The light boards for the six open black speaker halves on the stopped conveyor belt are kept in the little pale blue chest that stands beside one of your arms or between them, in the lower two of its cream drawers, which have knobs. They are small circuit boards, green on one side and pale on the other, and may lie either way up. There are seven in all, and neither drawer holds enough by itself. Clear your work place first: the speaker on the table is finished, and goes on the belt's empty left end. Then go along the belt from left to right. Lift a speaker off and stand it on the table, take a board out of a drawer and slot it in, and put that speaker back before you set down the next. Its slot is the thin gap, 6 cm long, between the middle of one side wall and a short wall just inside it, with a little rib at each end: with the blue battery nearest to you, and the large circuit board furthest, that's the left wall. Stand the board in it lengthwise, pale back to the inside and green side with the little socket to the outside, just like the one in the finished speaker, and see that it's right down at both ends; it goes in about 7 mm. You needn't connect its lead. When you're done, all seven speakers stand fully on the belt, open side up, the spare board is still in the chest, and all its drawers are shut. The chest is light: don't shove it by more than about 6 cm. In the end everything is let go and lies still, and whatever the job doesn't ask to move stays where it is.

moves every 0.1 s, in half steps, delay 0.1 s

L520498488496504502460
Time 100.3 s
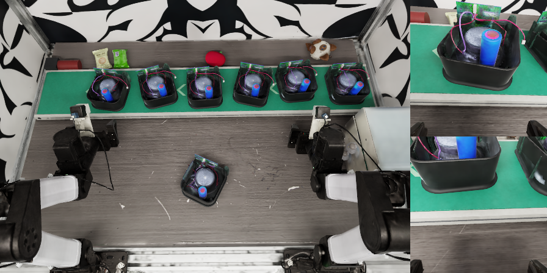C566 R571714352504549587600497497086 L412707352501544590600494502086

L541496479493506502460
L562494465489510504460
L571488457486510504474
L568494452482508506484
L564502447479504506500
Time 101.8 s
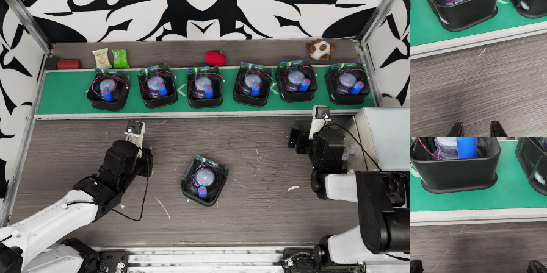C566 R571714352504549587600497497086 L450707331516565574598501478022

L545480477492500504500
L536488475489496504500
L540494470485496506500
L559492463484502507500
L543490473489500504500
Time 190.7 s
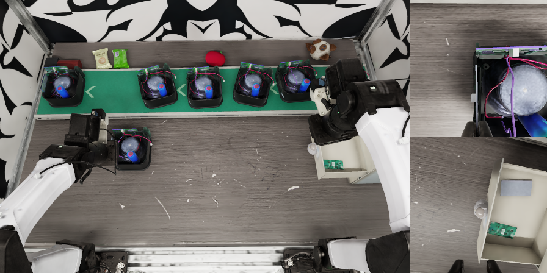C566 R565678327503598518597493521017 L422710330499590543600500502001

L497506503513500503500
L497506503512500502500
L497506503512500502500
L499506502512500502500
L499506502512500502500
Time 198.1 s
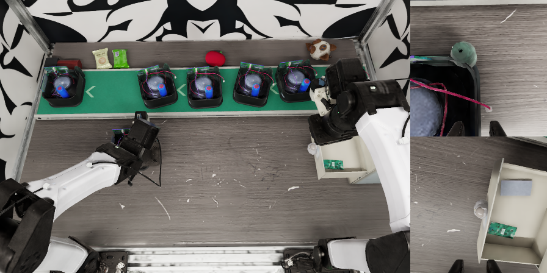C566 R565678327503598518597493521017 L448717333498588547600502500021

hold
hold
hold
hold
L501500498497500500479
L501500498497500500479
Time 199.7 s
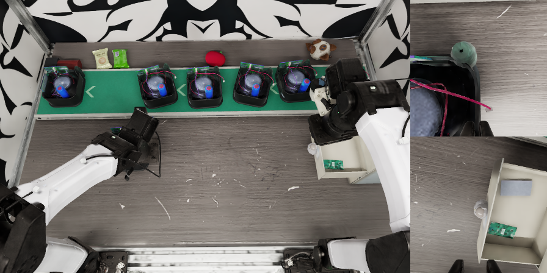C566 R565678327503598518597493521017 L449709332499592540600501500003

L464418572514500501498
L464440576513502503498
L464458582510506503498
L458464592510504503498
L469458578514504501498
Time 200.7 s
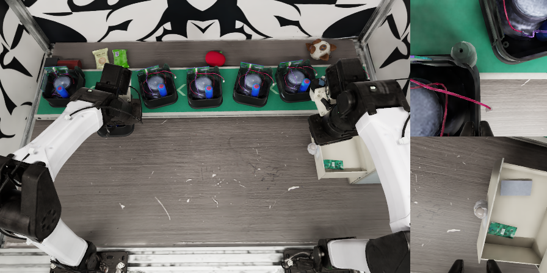C566 R565678327503598518597493521017 L436702357499592539600500502003

L475460591519504502498
L471462611520504501498
L474460592520502501498
L470464587519502502498
L474464582519502502498
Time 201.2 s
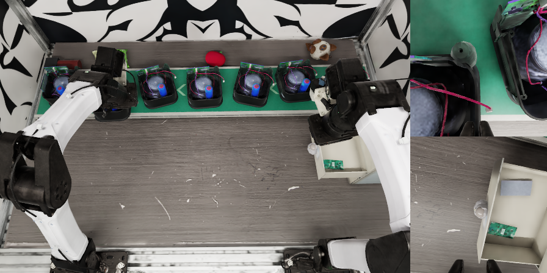C566 R565678327503598518597493521017 L432704370500592539600500502003

L474464585519504502498
L475472575520502504498
L478474562519502502498
L484470551519502502498
L489470551520502504498
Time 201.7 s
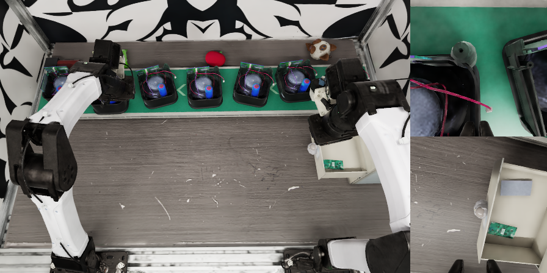C566 R565678327503598518597493521017 L428707377500593538600499502003

L490476544520502504498
L490480541519500502498
L491484539519500502498
L492490535517500501498
L490494531516500503498
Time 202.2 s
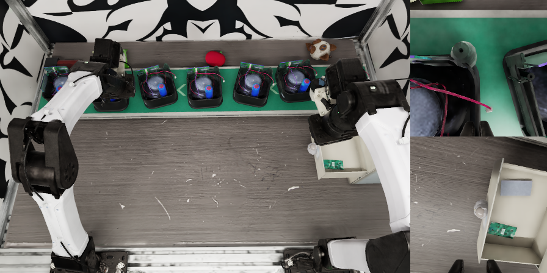C566 R565678327503598518597493521017 L428708380500592540600500501003

L490498528514500501498
L490502525512500502498
L492500522512500502498
L492498519509500502498
L492498516507500501498
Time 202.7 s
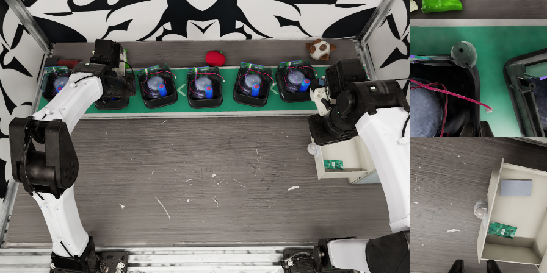C566 R565678327503598518597493521017 L428709382499590543600500501003

L493498515507500501498
L493498515507500501498
L493498515507500501498
L493498515506500502498
L494496511
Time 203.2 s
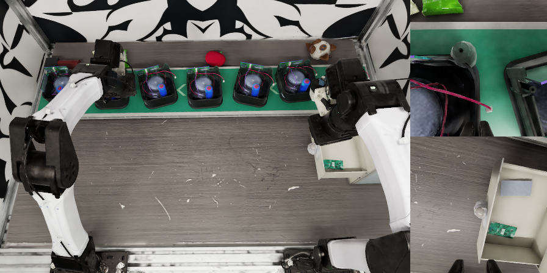C566 R565678327503598518597493521017 L428709383499589545600500501003

L494496508
L495496503
L496496502
L499496502
L499496502
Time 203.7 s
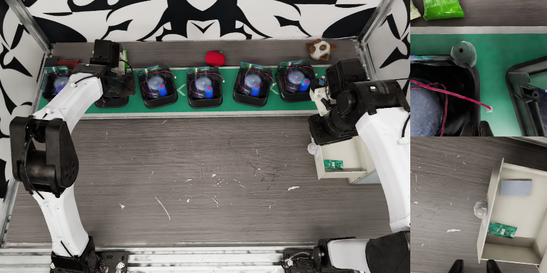C566 R565678327503598518597493521017 L427709384499589546600500501003

L499496502
L499496502
L499496502
L499496502
L499496502
L499496502
L499496502
L499496502
L499496502
L499496502
L499496502
L497496500
L499496502500500500515
L499496502500500500515
L500496500501500498511
L505500497
L506490492
L506476492497502495500
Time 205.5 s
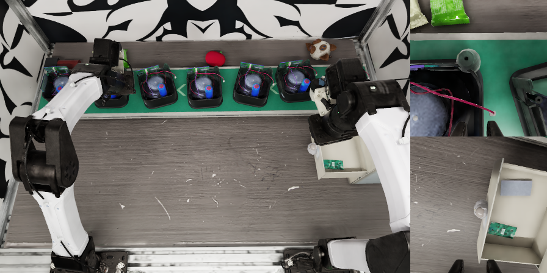C566 R565678327503598518597493521017 L426708385497588547600503502017

L506454492
L508434494
L519432490498500496500
L531436484
L558450480498494496500
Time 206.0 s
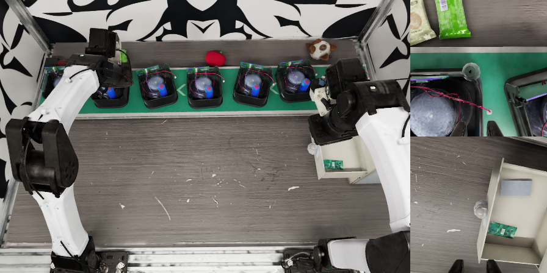C566 R565678327503598518597493521017 L426700387497587549600502502017

L578458484500490497500
L588468484501490496500
L588478487500486497500
L582492492498482499500
L579506495496478499500
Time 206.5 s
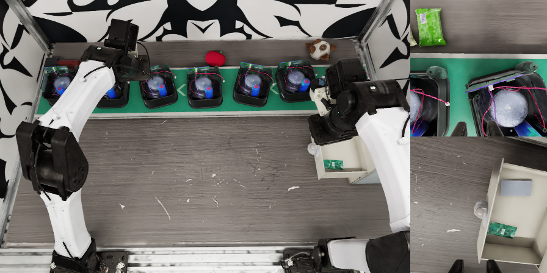C566 R565678327503598518597493521017 L442690387497585553600501504017

L575526494494476501500
L567538490493474502500
L560538487492476504500
L547530490495478503500
L533526488495482503500
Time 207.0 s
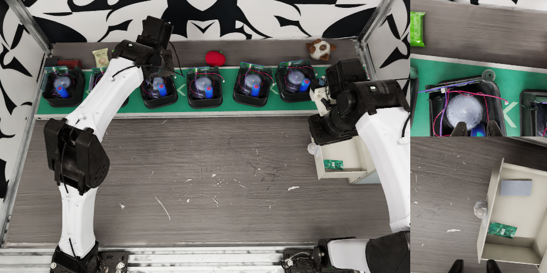C566 R565678327503598518597493521017 L457689389491583555599501515017

L524526486495484503500
L517528488495484503500
L517530488495486503500
L517530488493488502500
L520530488493490502500
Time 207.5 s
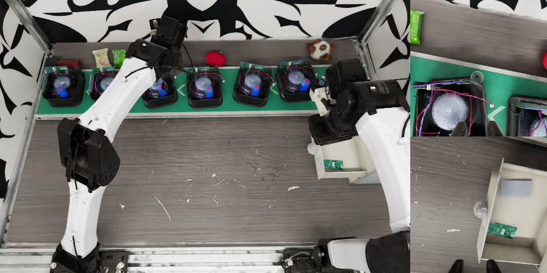C566 R565678327503598518597493521017 L462689390487581557597500523017

L523528488495492503500
L521530487495492503500
L514530486492494504500
L507530488492496504500
L503530487492496504500
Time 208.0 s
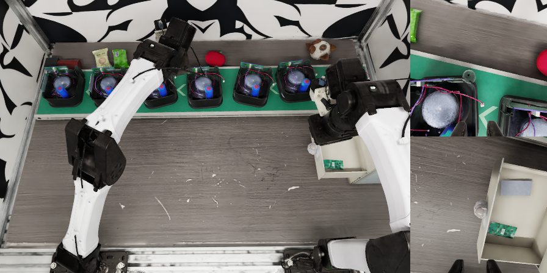C566 R565678327503598518597493521017 L465689390485580558597499526017

L501530486492496504500
L503530487492498504500
L503530487492498504500
L500530487492498504500
L502528488492498504500
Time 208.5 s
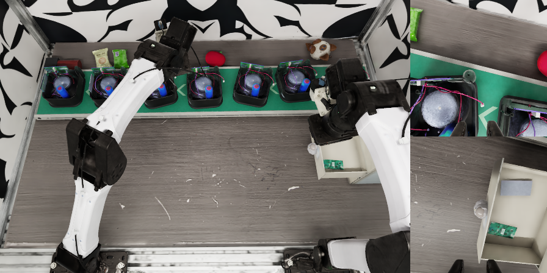C566 R565678327503598518597493521017 L465689390484580557596500527017

L500522490493500502500
L499512494
hold
hold
L500496500
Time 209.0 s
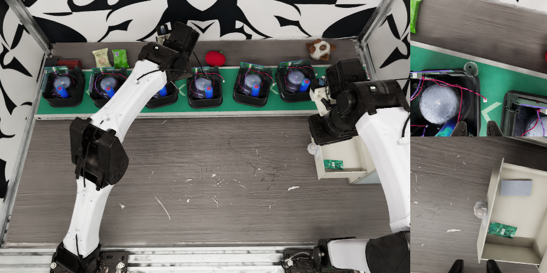C566 R565678327503598518597493521017 L465693388483582554596502527017

L502496501
L502496501
L502494501
L502494501
L502496501
L502496501
L503496500
L503496500
L503496500
L502496501
L502496501
L502496501
L503514500
L504532498
L504546498
L506534502
L509516508509500495500
L511500512511500496500
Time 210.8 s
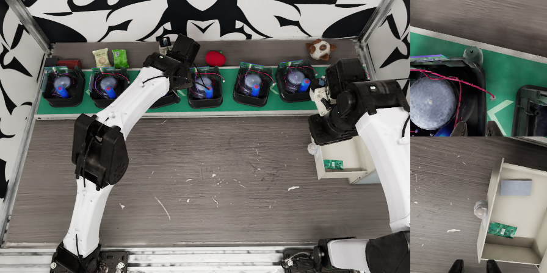C566 R565678327503598518597493521017 L464704386481584550596506527017

L510494510511500496500
L508490512511500496500
L505496507508500496500
L503494505507500498500
L503488505507500498500
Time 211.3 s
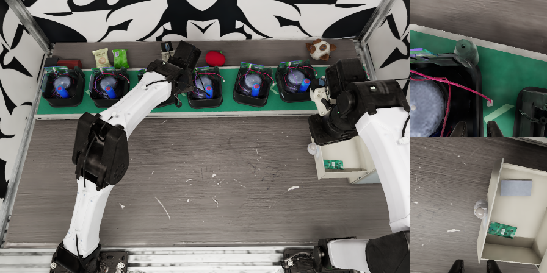C566 R565678327503598518597493521017 L465709387482584552596505527017

L502488507507500498500
L502494504505500497500
L502494504505500497500
L502488504505500497500
L503482505507500498500
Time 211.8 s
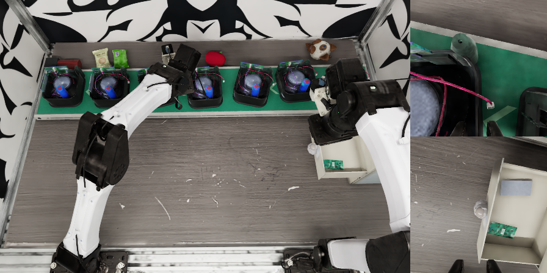C566 R565678327503598518597493521017 L465711387482583552596504526017

L503478505507500498500
L500480503
L500480503
L500480503
L500478503
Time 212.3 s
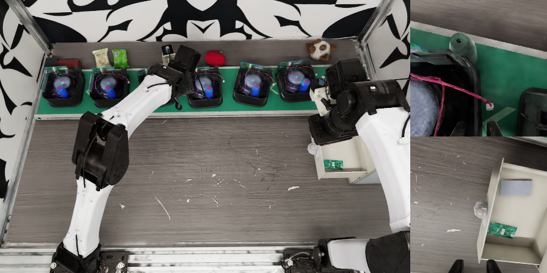C566 R565678327503598518597493521017 L466711387483583553596503526017

L500482503
L500492500
hold
L498506499
L498506499
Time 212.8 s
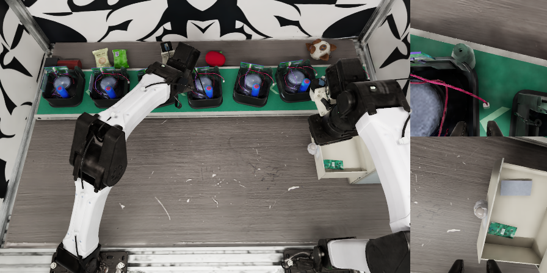C566 R565678327503598518597493521017 L466708388484582555596502527017

L497504500
L497504500
L498504499
L498504499
L500504500
L500504500
L500504500
hold
L500504500
L500504500
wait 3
R514504493496506502500 L500504500497500500483
R527506486490512502500 L500504500497500500483
R547524487483522504500
R564540488475530505500
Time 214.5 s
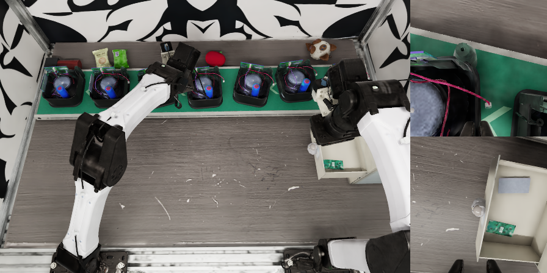C566 R568678327504598517598493518017 L466708387483582555596502527003

R546540494479524506500
R539554490476520507500 L502496501
R533562485475520508500 L502490501
R534568484475520508500 L500486500
R534572484475520508500 L500470500
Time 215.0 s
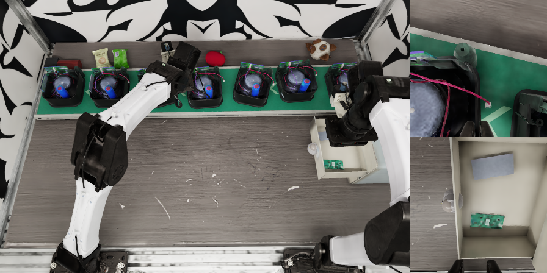C566 R578686325504600503600496504017 L466708387483583554596503527003

R528566484481518508500 L500454500
R516546490486512507500 L496432492504502498498
R507528495493508505500 L493414484508506499498
R498514499496504505500 L484400466511510499498
R497510497496504505500 L478380451513514497498
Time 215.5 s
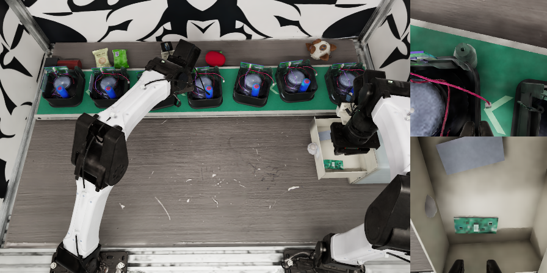C566 R583695323501600493600498496017 L465707384483586549597505525003

R498510496496504505500 L480370455515516497498
R498510496495504503500 L484368456519518495498
R499510494496504502500 L484380450519520495498
R499508494 L483400445515520497498
R501504496 L495416439517526496498
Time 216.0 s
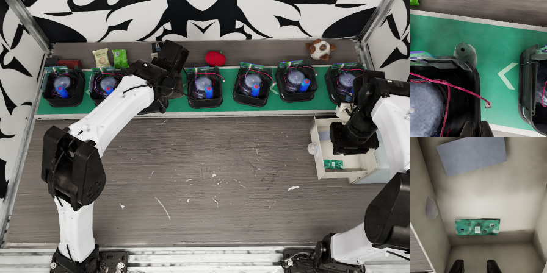C566 R582696323500600492600499495017 L461694372488586549599504516003

L508428434519532495498
L512440445518528494498
L526448452521528494498
L539454459522530492498
L539462459522528492498
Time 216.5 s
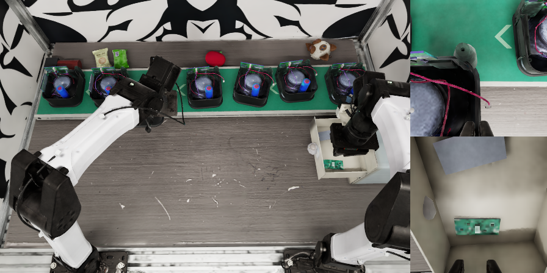C566 R582696322500600492600500494017 L461691357496587549600505500003

L544462453520524491498
L548458454522518489498
L541454469524512489498
L538468469524502489498
L533486470523492488498
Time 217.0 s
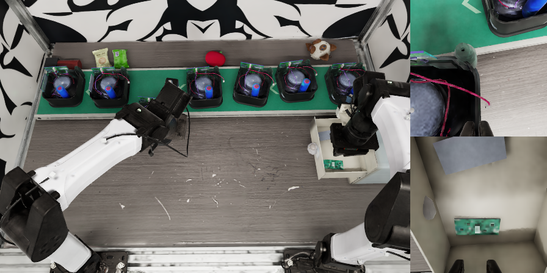C566 R582696322500600492600500494017 L470694343503588548599505484003

L520486482522488489498
L512500489522482492498
L511508496525478492498
L508516499525478492498
L506524499522478492498
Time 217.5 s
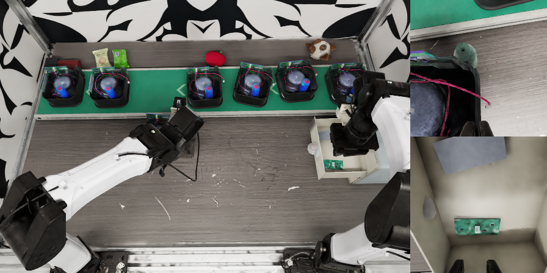C566 R582696322500600492600500494017 L474702334502588548599504488003

L508524506522480492498
L507516514522482492498
L505516519521486494498
L501512521519488495498
L499502523518490497498
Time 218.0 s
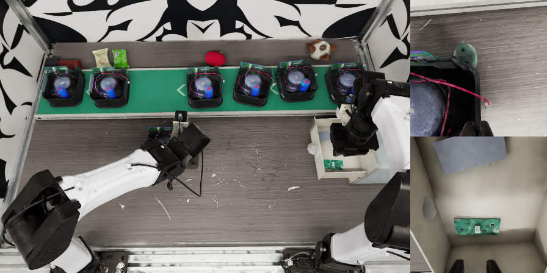C566 R582696322500600492600500494017 L476710331500587550600503495003

L499502523518492497498
L498502522517494498498
L496502520517494498498
L496502520516494500498
L496502520516496500498
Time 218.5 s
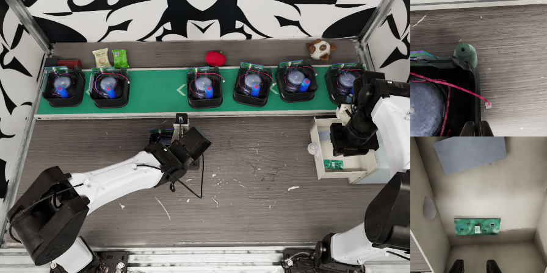C566 R582696322500600492600500494017 L476714331500586551600502497003

L496500520516496500498
L495500519516496500498
L495502516514496501498
L493500515513496500498
L493500512510496500498
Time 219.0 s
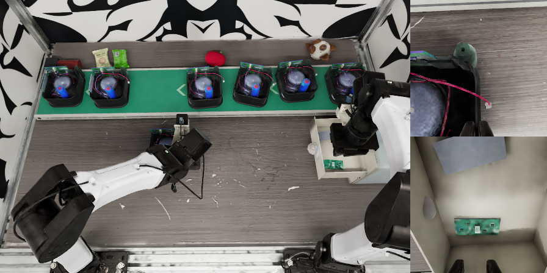C566 R582696322500600492600500494017 L477715333500584554600501498003

L492498509509498502498
L494498508509498502498
L492498506507498501498
L492498506507498501498
L492498506507498501498
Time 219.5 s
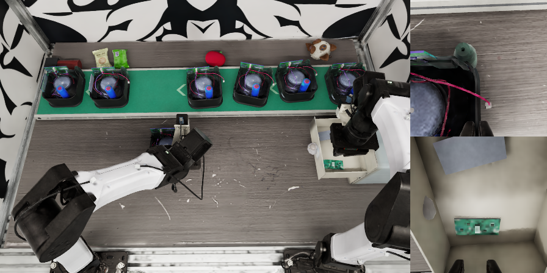C566 R582696322500600492600500494017 L477716333500584555600501498003

L495496503
L496496502
L497496500
L497494500
L497494500
